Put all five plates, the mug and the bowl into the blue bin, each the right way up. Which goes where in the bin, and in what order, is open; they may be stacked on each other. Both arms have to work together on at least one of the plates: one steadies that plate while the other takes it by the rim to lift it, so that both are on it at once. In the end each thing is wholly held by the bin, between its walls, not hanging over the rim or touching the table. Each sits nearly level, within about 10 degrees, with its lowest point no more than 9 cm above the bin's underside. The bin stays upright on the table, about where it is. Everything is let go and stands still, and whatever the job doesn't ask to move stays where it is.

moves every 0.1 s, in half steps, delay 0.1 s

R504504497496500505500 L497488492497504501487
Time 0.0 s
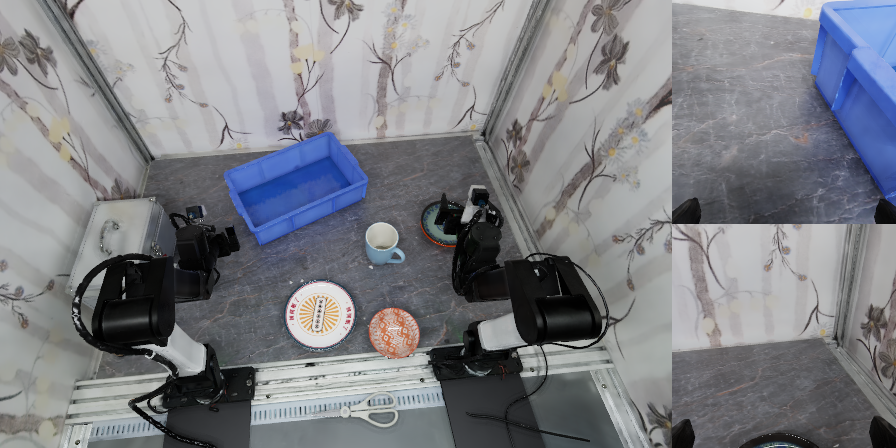C556 R577684403508504600600500492095 L413709395489546588598491517095

R507510494493498510500 L494474484496508505487
R517518488483496523490 L492440465491520509461
R521524483477494535490 L488412450491530515468
R524538476465490550483 L509408429481546522460
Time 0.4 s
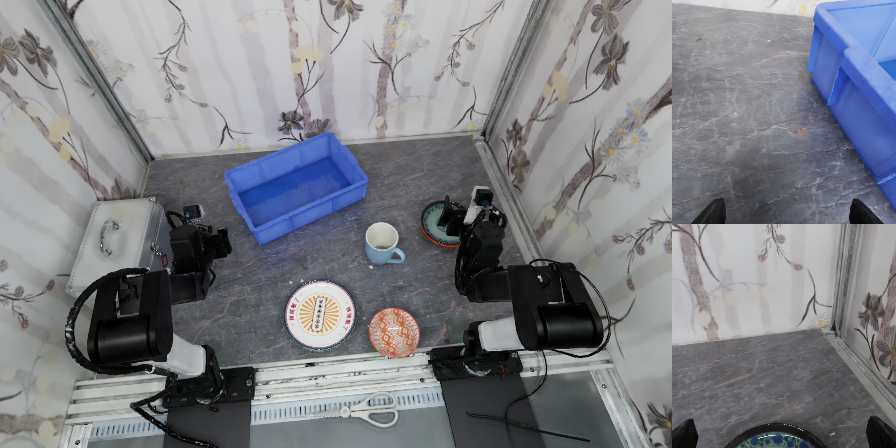C556 R580686401509510599599505490089 L412704392493548587599493512060

R523556475457486559488 L535418417472558527474
R520566476449482567483 L579456402462570529480
R513562477449478571488 L610490388455574530493
R506556474450476574483 L632520379451576530500
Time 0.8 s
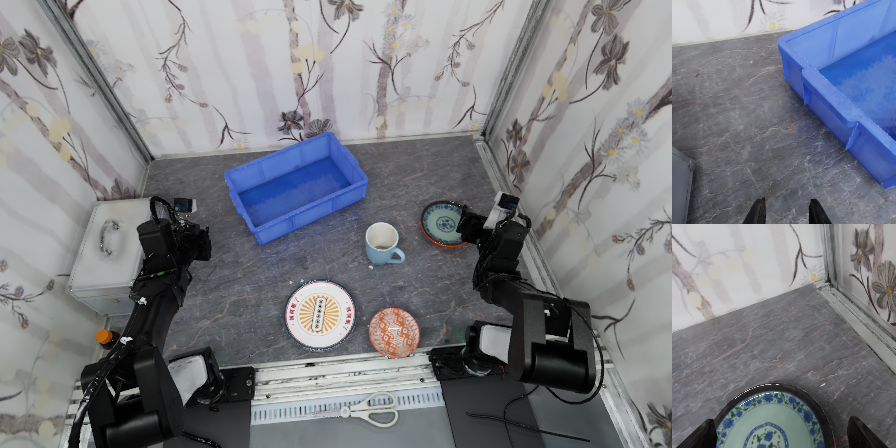C556 R589695397503533594594532486064 L418687379508555583598508485021

R501552470451476576488 L642524377450576532500
R499554469451476576483 L636516376455574534500
R498554466450476578488 L626508378459570536500
R494544466455476572486 L614506379462564538500
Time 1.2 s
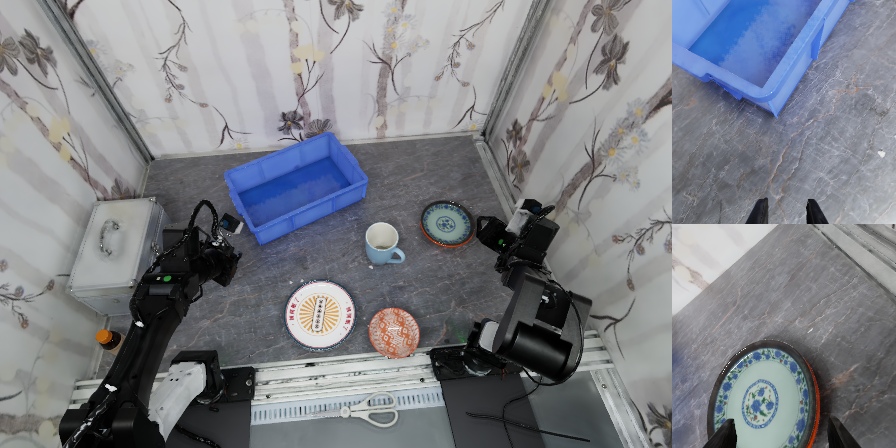C556 R596704392485553583578559477043 L444690361532573560580514442021

R489534468463476564492 L606506382464560538500
R481520474474478550492 L600504386466556539500
R477510478482480538500 L596500390468554540500
R475498484493484525500 L594502394468550540500
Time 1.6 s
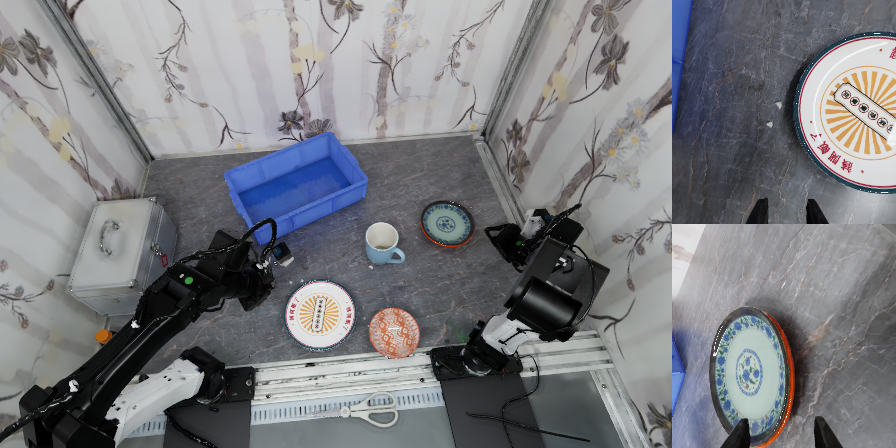C556 R598710389466560572561572468032 L467690341537587532546513412021

R477490492499486517500 L592500398471550539500
R482486496502490510500 L583496409475544535500
R487486500503492508500 L574492418479538530500
R490486502504492506500 L550490442484526524500
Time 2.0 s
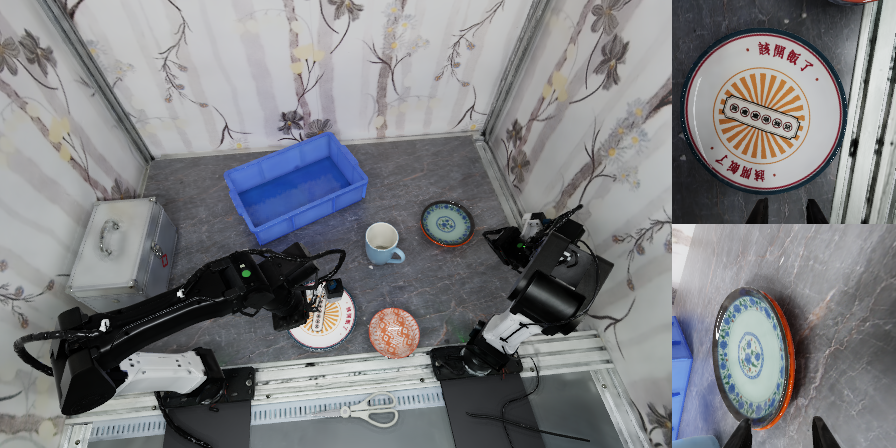C556 R596711387462560570559574468032 L485692325526596508514504401021

R490484502504494506500 L531492457487518518500
R492488503504494506500 L507492475492508512500
R496494500 L496490485494502508500
R498498499 L492490489497500507500
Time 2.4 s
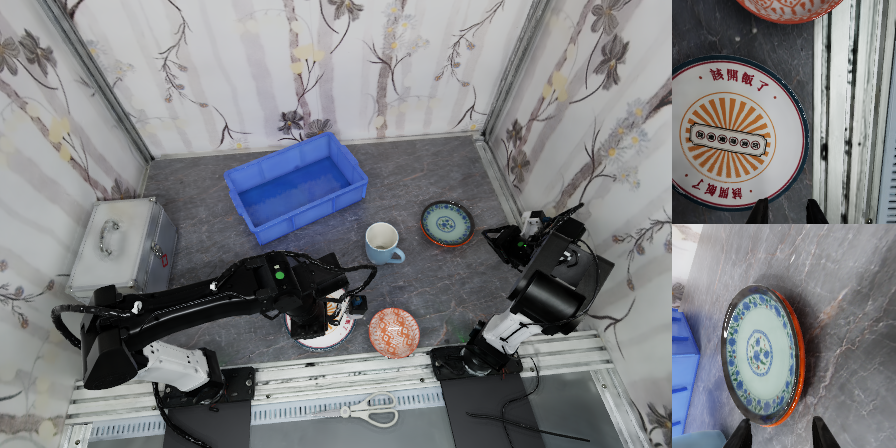C556 R595709388458558570558576471032 L489692321521598503506501400021

R498498499 L492490494
L494490495
L494492495
L495494496
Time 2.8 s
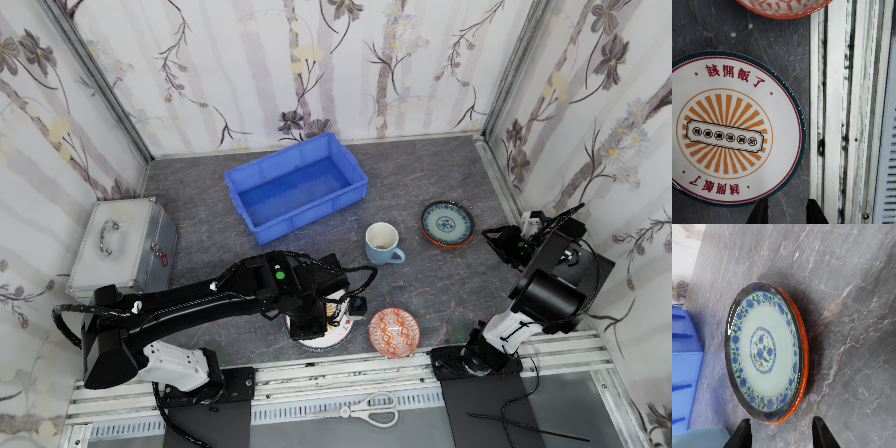C556 R595709387457558570557577471032 L489691320520598502506501400021

L495498497
L496500498
hold
hold
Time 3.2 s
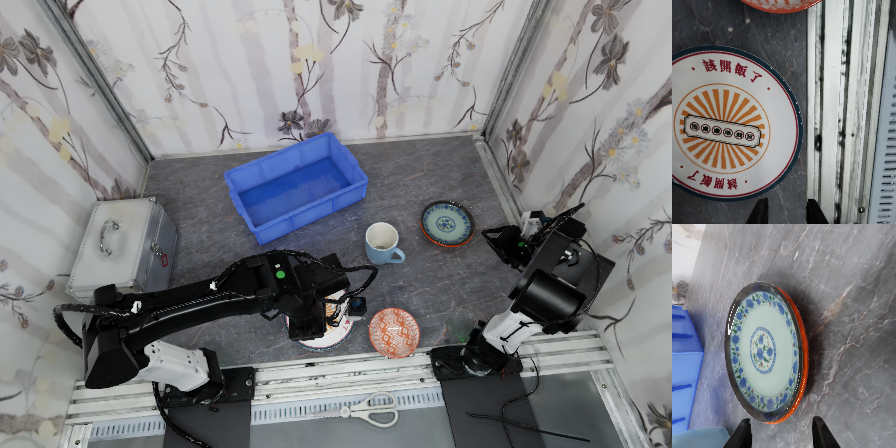C556 R595709387457558570557577471032 L488691320518598501506500400021

hold
hold
R498510510
R493520519
R485540533
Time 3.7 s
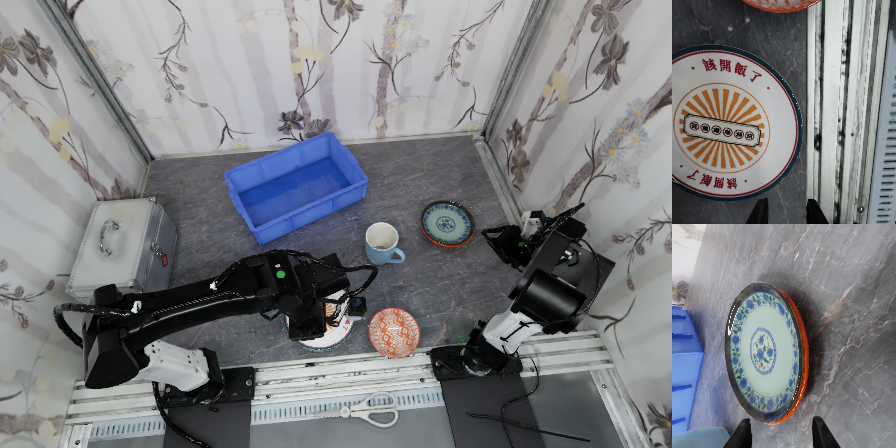C556 R595708388457557570558577472032 L488691320518598501506500400021

R478560543
R475570544496504498500
R481566546497508496500
R489550543500510496500
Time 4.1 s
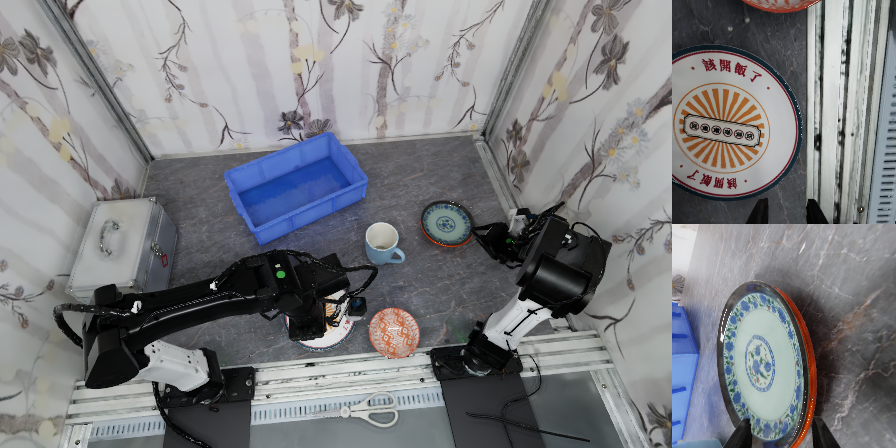C556 R590716394454557568557578473032 L488691320518598501506500400021

R495538539501510494500
R499530526500510496500
R501526516498508495500
R506520507498508495469
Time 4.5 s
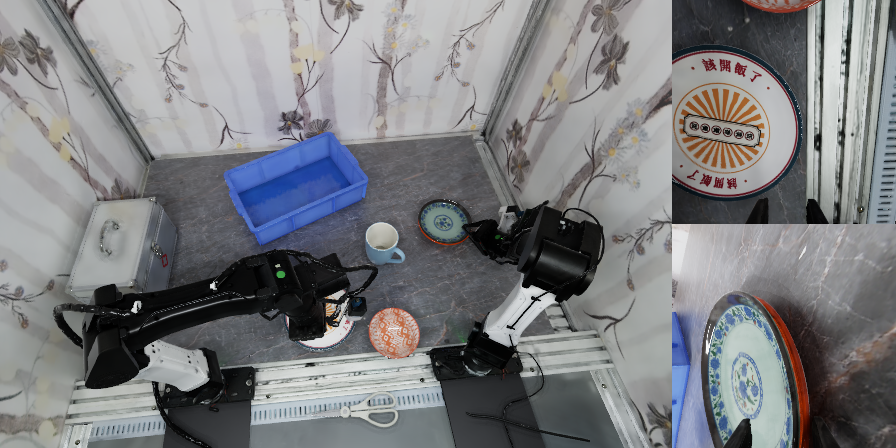C556 R588720400455557569557578473032 L488691320518598501506500400021

R505518503497506496469
R503516499497506496487
R501512498499504497492
R500508500501502498492
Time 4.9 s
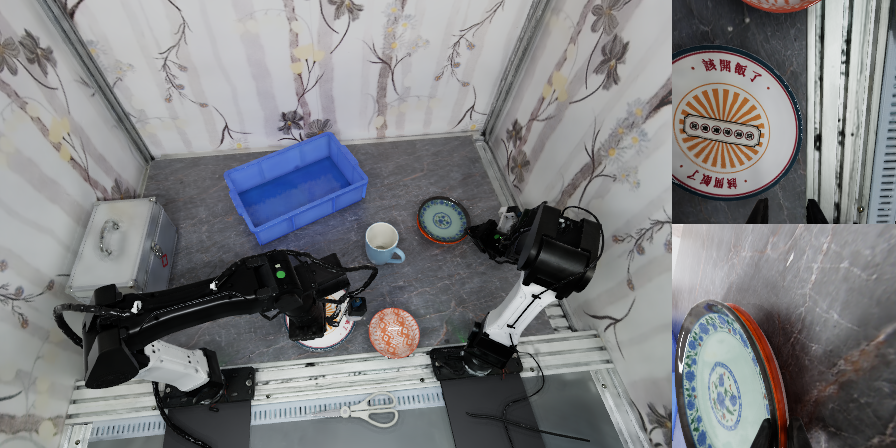C556 R588721400458559569558576471010 L488691320518598501506500400021

R498506499501502498492
R498500499
R497494501
R499474502
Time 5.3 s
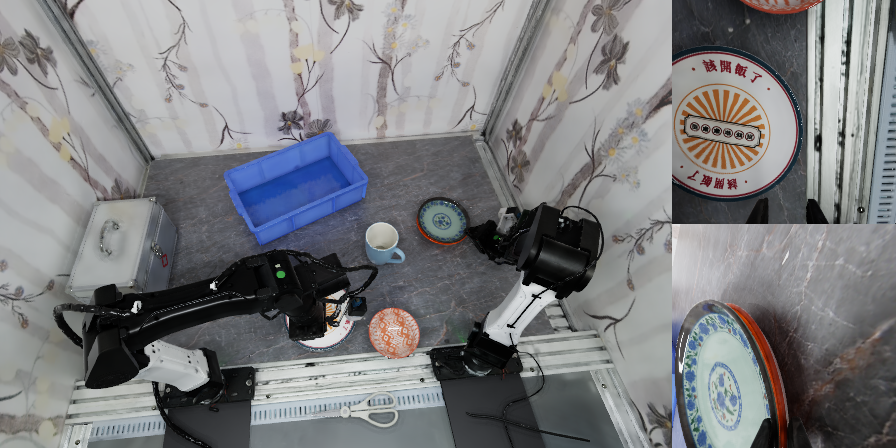C556 R588722400458559569558576470010 L488691320518598501506500400021

R497456501
R487426505503498499492
R474402512504494500492
R453382524504490502492
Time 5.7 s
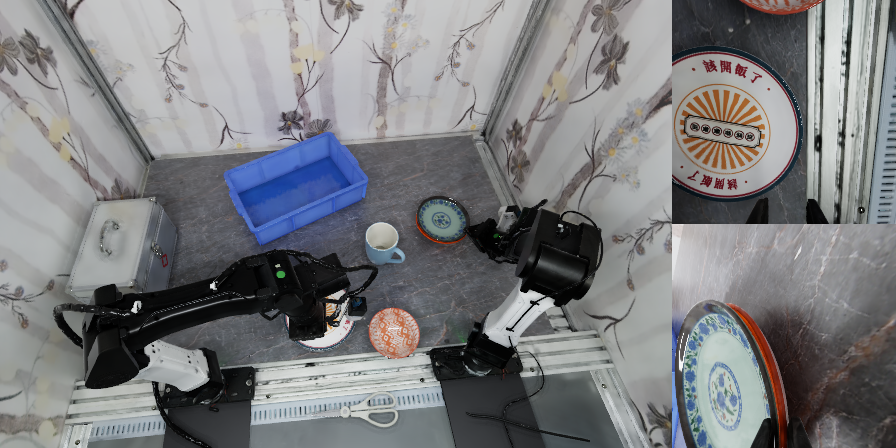C556 R586716400458559569558576471010 L488691320518598501506500400021

R435374529503488504492
R420372529500486504492
R414376524497486505492
R408386525495486506492
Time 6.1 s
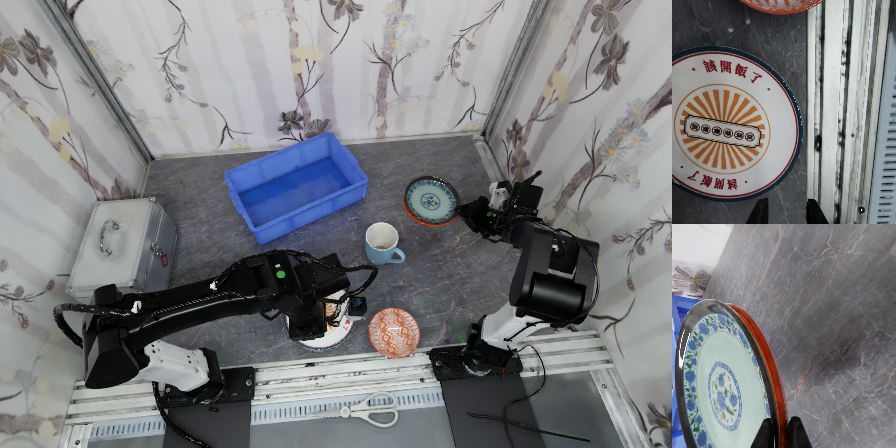C556 R573698405450557565560577479010 L488691320518598501506500400021

R404392526495488506492
R395414530496486505492
R387430533497484505492
R382454539499484506492
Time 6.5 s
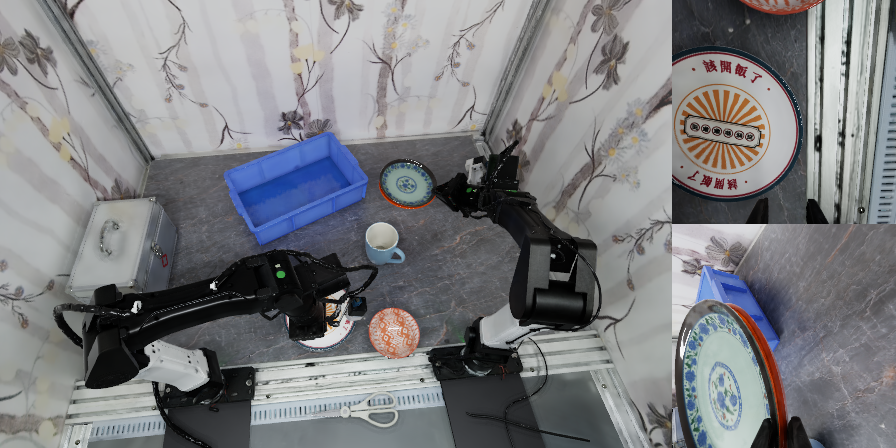C556 R557686409442557559560578484009 L488691320518598501506500400021

R376474548499484506492
R373484553502482505492
R372474561508482506492
R370462569514482507492
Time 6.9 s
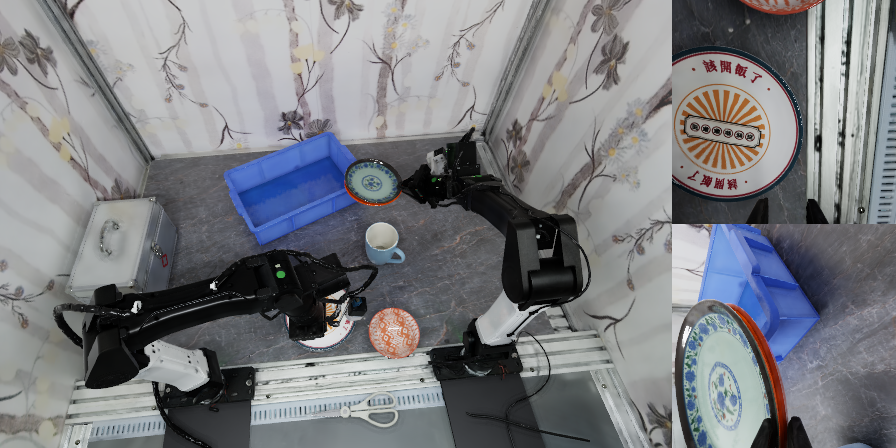C556 R532688414432559544560579488009 L488691320518598501506500400021

R367454572517482510492
R365456571517480510492
R364460569515480509492
R363462566515480511492
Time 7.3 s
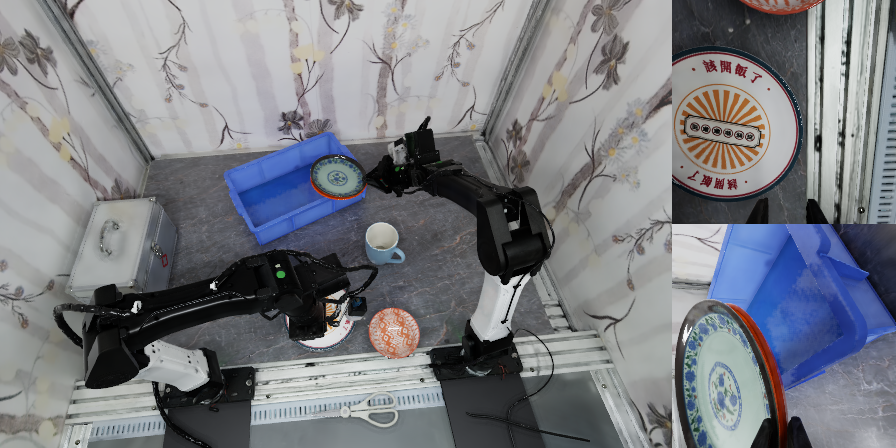C556 R509689422425556536559581497009 L488691320518598501506500400021

R361464561513478510492
R361466556510478511492
R361468552508476511492
R374470542506476511492
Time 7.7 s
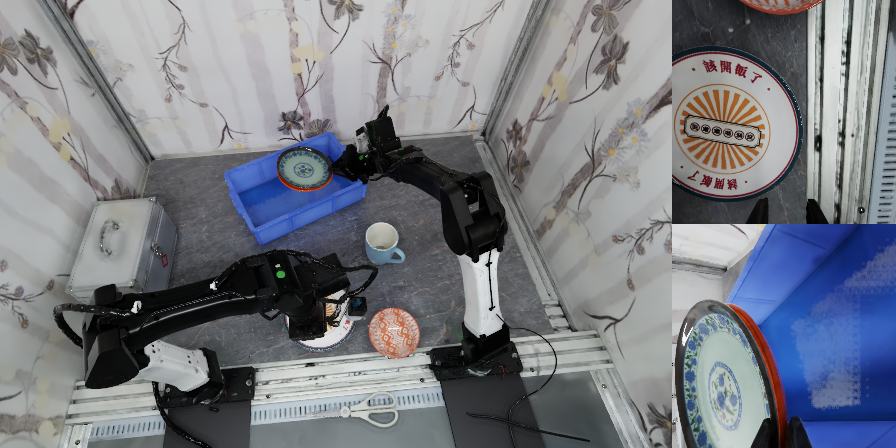C556 R486689432420553528556582507009 L488691320518598501506500400021

R387472533504476511492
R420474520503482508492
R444474511501486507492
R475472501500490504492
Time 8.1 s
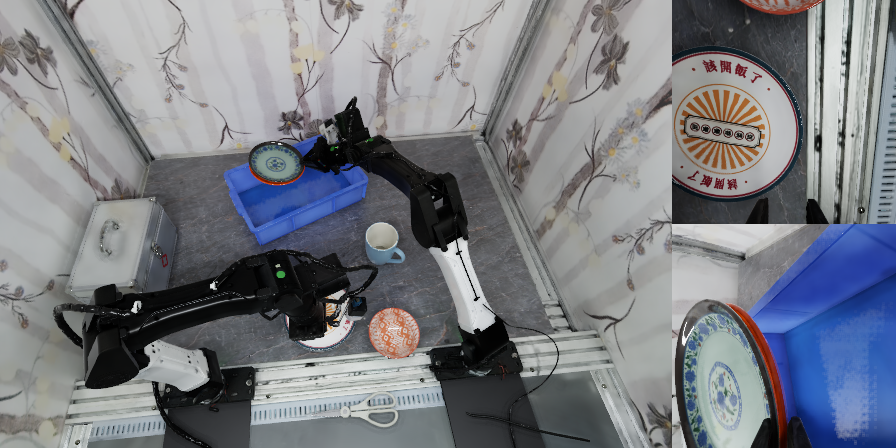C556 R471690437416550522553584512009 L488691320518598501506500400021

R488468501502494505492
R498468499505496504492
R498466499506496505492
R497464501506496505492
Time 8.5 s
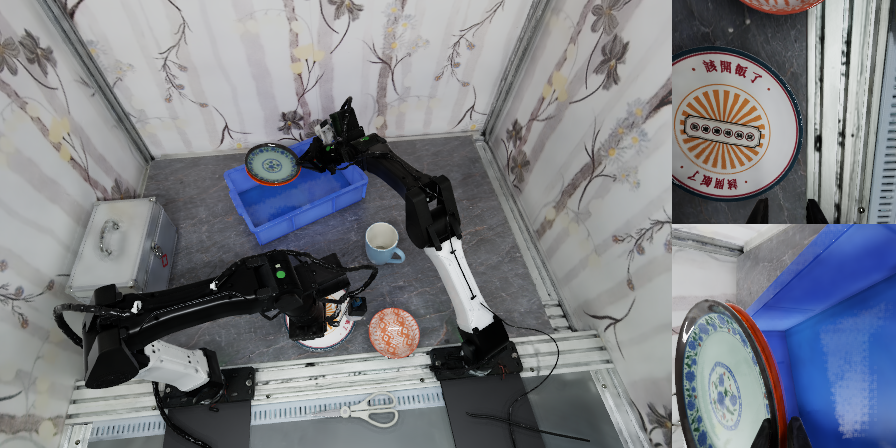C556 R469691437416551519553584511009 L488691320518598501506500400021

R497464501506496505492
R496464503506496505492
R496470503506496505492
R499484502505498503492
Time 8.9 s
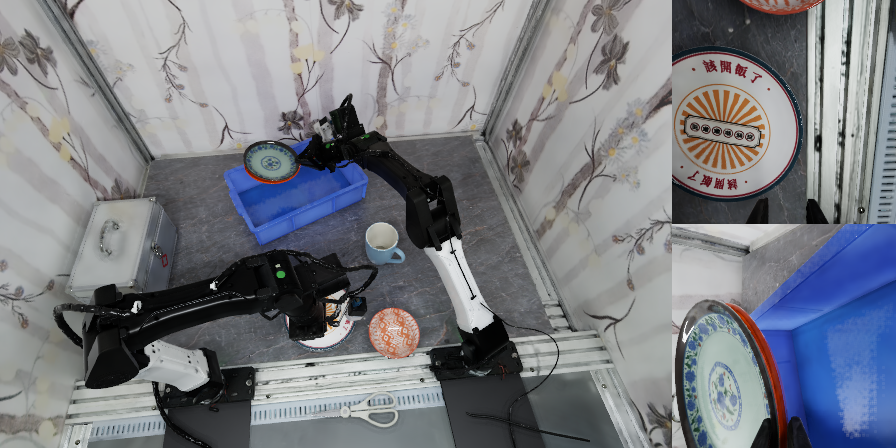C556 R468687437415549519552585513009 L488691320518598501506500400021

hold
R502504501
R502504501
R502504501
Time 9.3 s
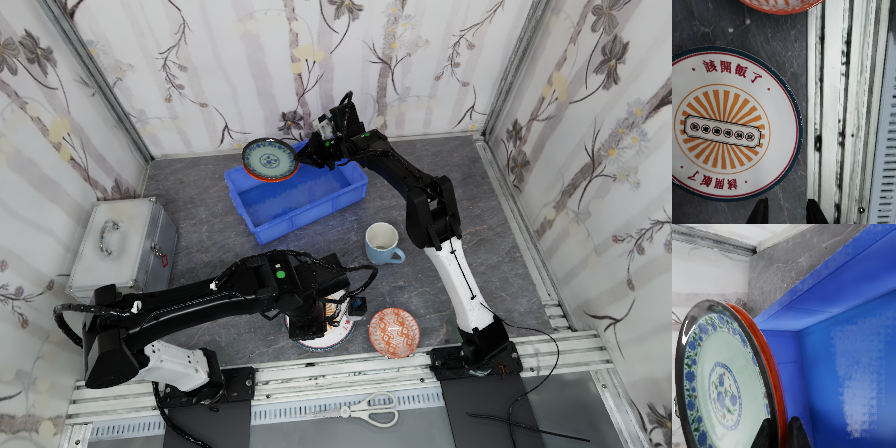C556 R468686437414548519551585515009 L488691320518598501506500400021

R502504501
R502504501
R502504501
hold
hold
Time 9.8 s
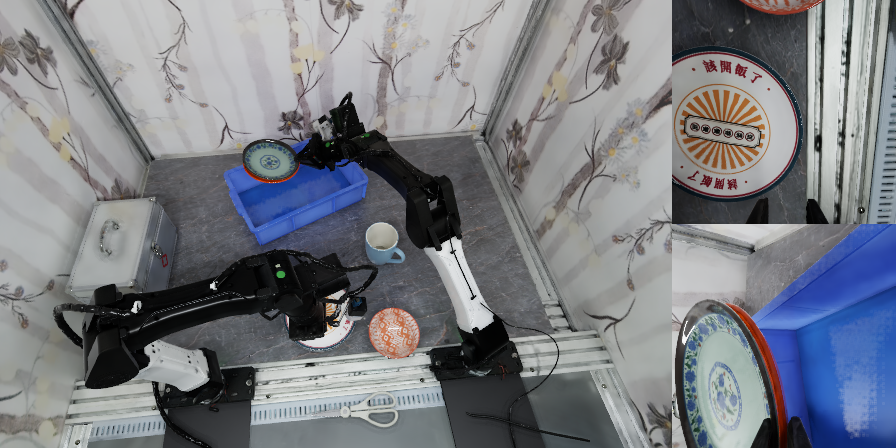C556 R468687437415549518551585514009 L488691320518598501506500400021

R501494503
R501494503
R499494502
R499494502
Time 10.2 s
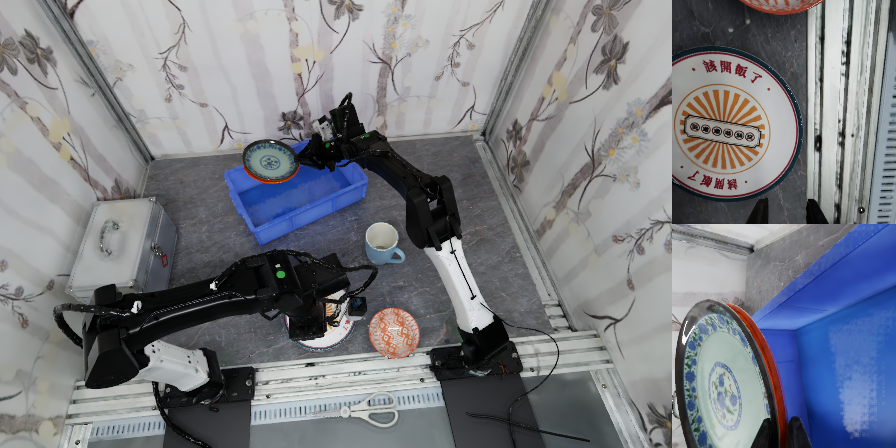C556 R468687437415549518551585514009 L488691320518598501506500400021

R501494503
R501494503
R501494503
R500502500502500496492
R500510500503500493492
R502532501507498481492
R504554500507496470492
R503578499507494466492
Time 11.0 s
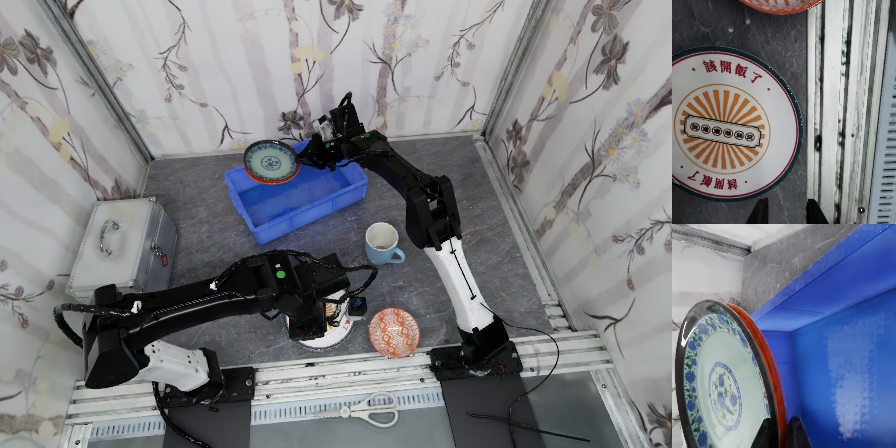C556 R469687438417551521555582519009 L488691320518598501506500400021

R503608493504492464492
R504632486496490467492
R504638486494488471492
R505628489497488479492
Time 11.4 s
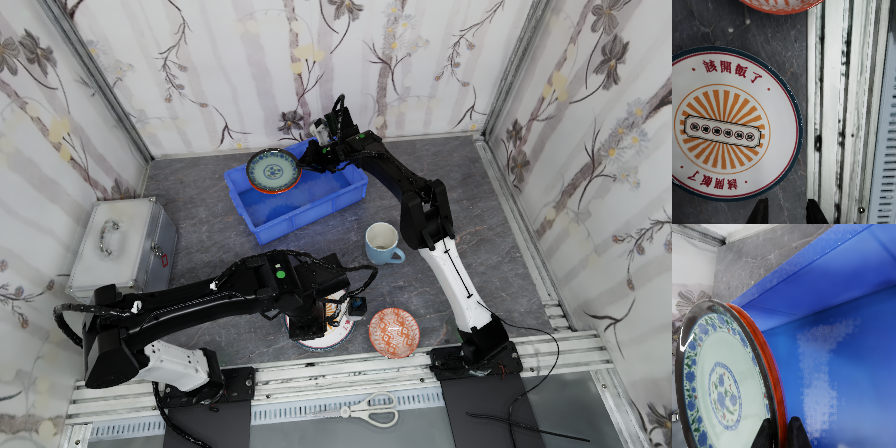C556 R469699438423561519564573524009 L488691320518598501506500400021

R504612491499488484492
R502594492499490488492
R498590495499492493492
R499588493496496494492
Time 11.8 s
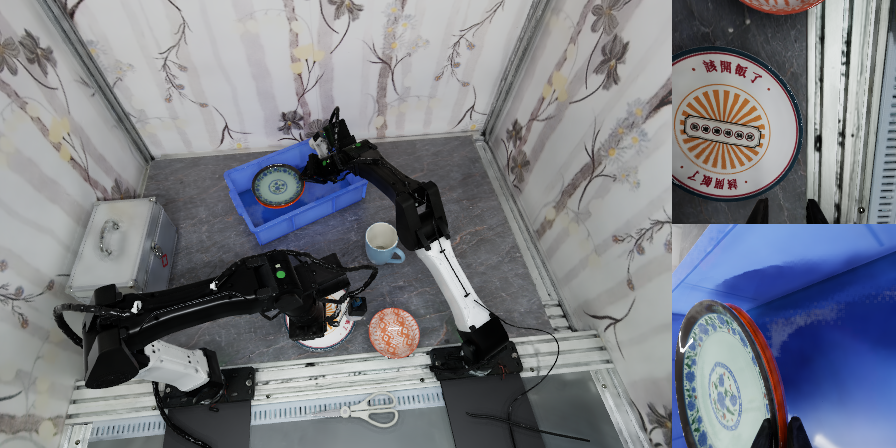C556 R469709438425564517566569529009 L488691320518598501506500400021

R500584491494498495492
R500570491494498495492
R499556493494498495492
R499546493494498495514
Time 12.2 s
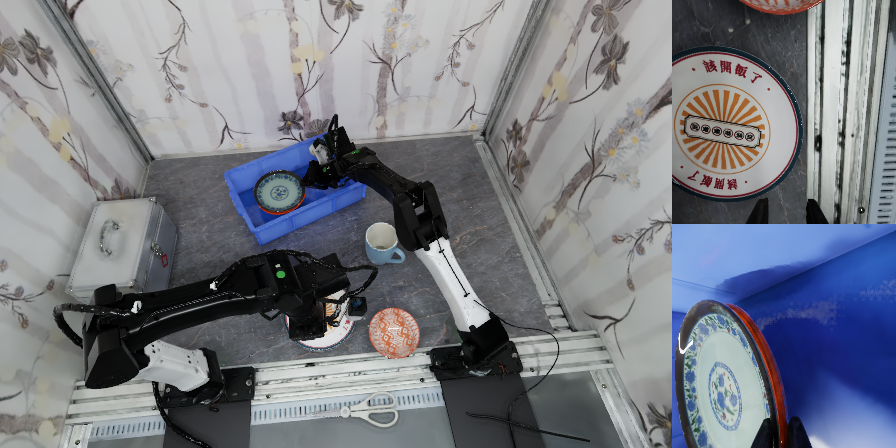C556 R469714437425565516566569530009 L488691320518598501506500400021

R500544491493498497500
R500536491493500497510
R501532489491500496500
R502530486490500493500
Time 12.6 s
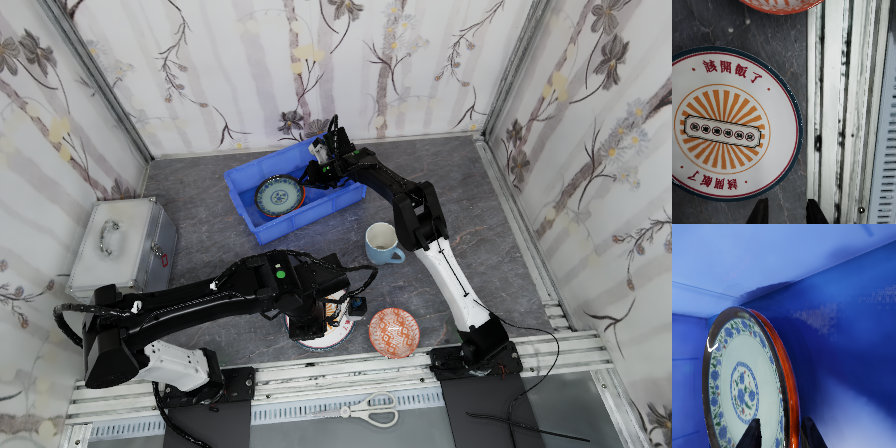C556 R469714438425564517565569531022 L488691320518598501506500400021

R502526486490500493500
R502526486490498493500
R502526486490500493500
R502526486490500493500
